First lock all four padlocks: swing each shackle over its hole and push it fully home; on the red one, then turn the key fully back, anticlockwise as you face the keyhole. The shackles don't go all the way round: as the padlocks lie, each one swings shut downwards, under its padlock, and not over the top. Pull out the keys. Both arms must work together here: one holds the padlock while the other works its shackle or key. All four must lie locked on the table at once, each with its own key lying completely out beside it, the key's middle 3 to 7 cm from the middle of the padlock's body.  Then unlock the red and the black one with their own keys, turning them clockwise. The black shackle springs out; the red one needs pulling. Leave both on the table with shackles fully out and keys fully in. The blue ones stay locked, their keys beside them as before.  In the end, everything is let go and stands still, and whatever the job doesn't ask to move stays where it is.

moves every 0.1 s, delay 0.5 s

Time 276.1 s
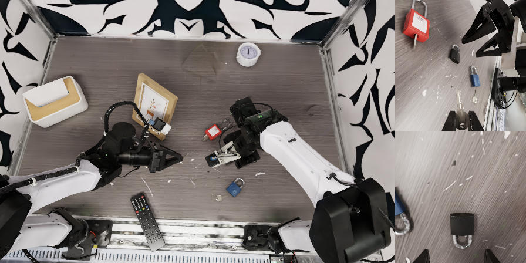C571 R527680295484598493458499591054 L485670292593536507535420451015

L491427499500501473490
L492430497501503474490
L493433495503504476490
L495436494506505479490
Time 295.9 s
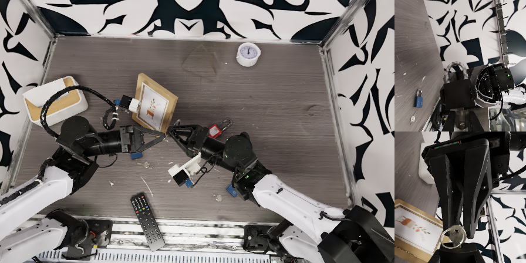C571 R480641302410509543494400507031 L477640298598510516514404474015

L500499502507499504490
R500495502 L500495503506499502490
R500492503 L500493504506498501490
R500491503 L500491505505498500490
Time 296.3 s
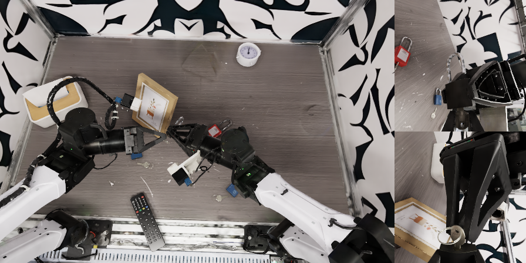C571 R480642302411519542486402514031 L477641298595524519530411464015

R500492503 L501491504504499500490
R500493503 L501493503503499500490
R500496502 L501496502
L500498501
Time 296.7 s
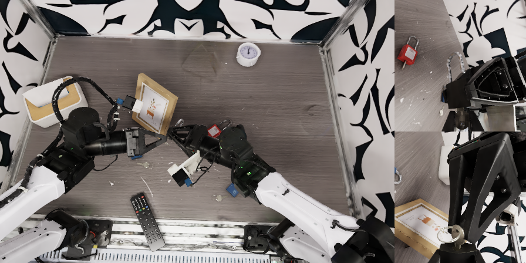C571 R480644302411523540482403516031 L477643298594527519533413462015

hold
hold
L500499501501500499519
L500499501501500499519
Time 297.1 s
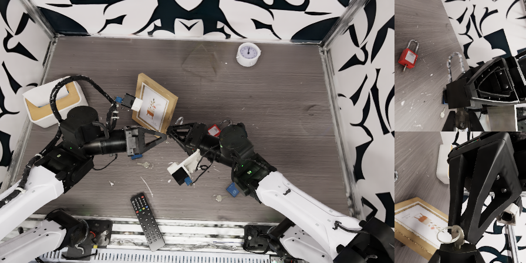C571 R480642302411522541483403515031 L477641298594527521533415460015

L500499501501500499514
R503502504
R503502504
R502502504
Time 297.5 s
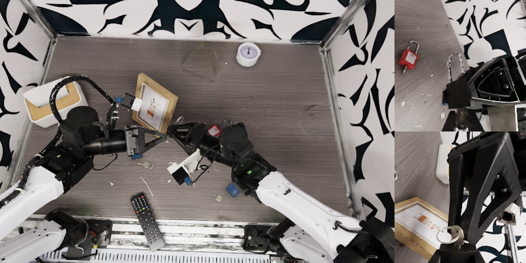C571 R479642302411522540483403515031 L477641298594527521534415460018

R502503503 L491498498
R502503503 L482496495
R502504503 L472495492500499502500
R504505505499503498490 L464498489499498504500
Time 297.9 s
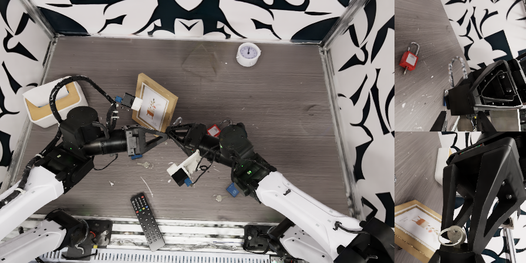C571 R479641302410521539484402514031 L477641299594527522534415459032

R507507508497505497490 L464507485498497508500
R508509507496506496490 L465515485497495511500
R510515505491506492490 L466521487497493514500
R512518503488507489490 L466525490498490517500
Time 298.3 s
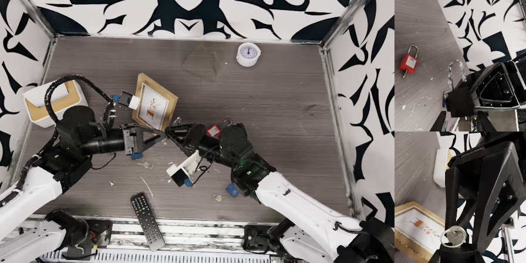C571 R478641300409520537484402513031 L473637300594524526534416457032

R514524502483509485490 L465527493498488520500
R516529501480509482490 L464528494498487522500
R518535500478510480490 L462527496498487523500
R519540497476510478490 L461527496498488524500
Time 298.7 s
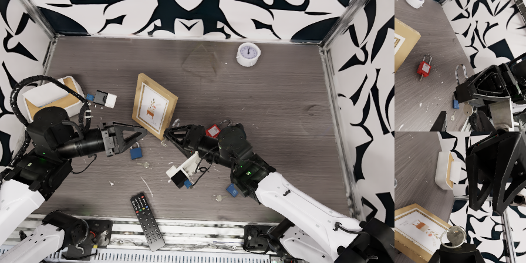C571 R478642300410522537482403515031 L462635300589528535542422454032

R521543495476510477490 L460527496497489525500
R522543493476509476490 L461527494496490526500
R522546493475509475490 L461526493495491526500
R523549492475509474490 L461526492494492527500
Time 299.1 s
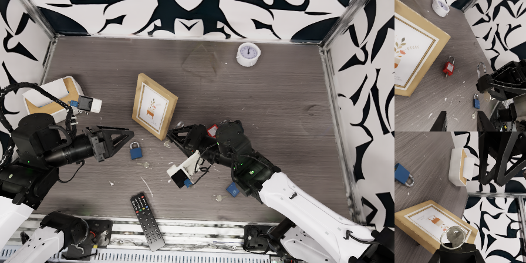C571 R481645300415537537472408529031 L452639300578540549561434457032

R524550490475509473490 L459525492493494527500
R526549488475508473490 L459525491492495527500
R526547487476508472490 L460526491490496528500
R527546486477508472490 L461527490489497528500
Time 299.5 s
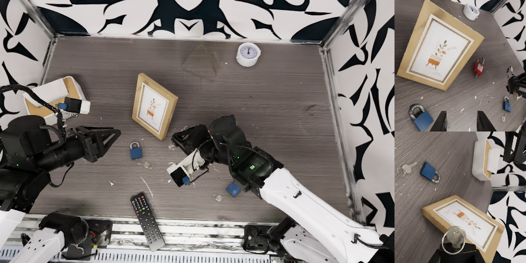C571 R484651299425557533460421546031 L441643302560554559579452463032

R529545484477507471490 L461527489488498528500
R530544483477507471490 L459525488487498528500
R531543483477506470490 L470521487488499520500
R532542481477506470490 L482516486490500512500
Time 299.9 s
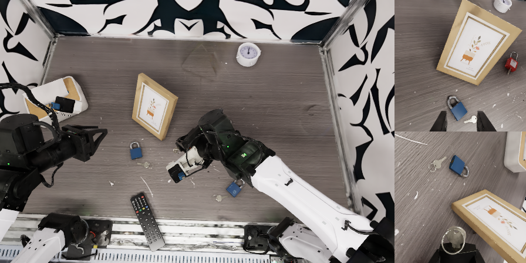C571 R487661297441577522449443564031 L429646304538567563592477469032

R533542480479505470490 L491513485491500506500
R534541479480504471490 L495512486492500503500
R532540480483504475490 L496511486492500502500
R529540481486503479490 L497510487492500501500
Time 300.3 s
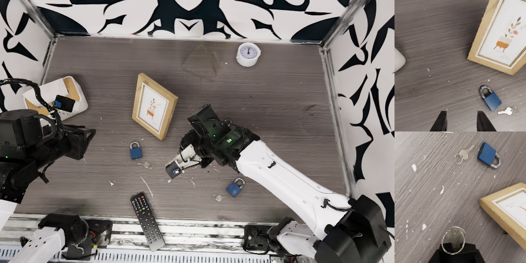C571 R490670296458590510443465574031 L420650306520576561596498471032

R526537483489502484490 L498509488493499500500
R524534485491502486490 L499507491495499500500
R523531485492502488490 L500505494496499500500
R524530487492501488490 L500503496
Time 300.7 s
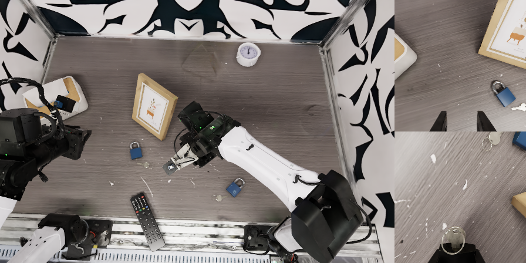C571 R493678295473596499440484579031 L418651305517578561596502471032

R525528488492501489490 L500501498
R525526488492501489490
R527525488492501489490
R528524488492501489490 L501499501
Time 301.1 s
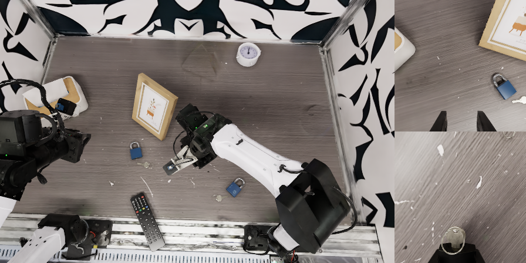C571 R494683294477597497441489580031 L418653302516581556596501471032

R529525490492501489490
R530525489492500489490
R528523488492500489490
R526521486492499489490
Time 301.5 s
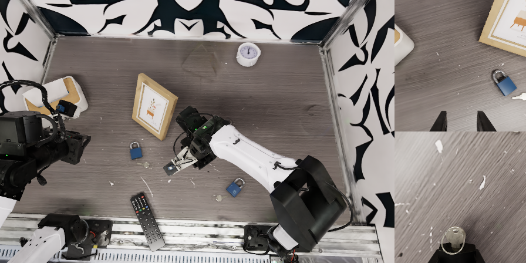C571 R494686294477597497441489580031 L417653302516582555596501471032

R525519485492499489490
R525519484492499489490
R525519484491500489490
R525519484491500489490
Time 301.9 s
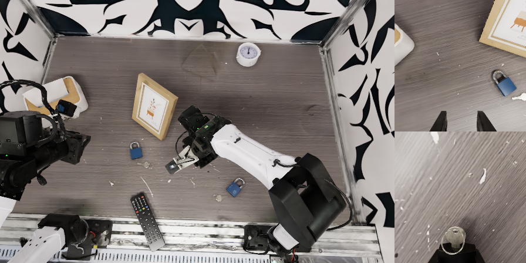C571 R495688296477597497442489580031 L417653302516582555596501472032

R523516485492500490490
R518510487494500492490
R511504491496500495490
R506501495498500497490
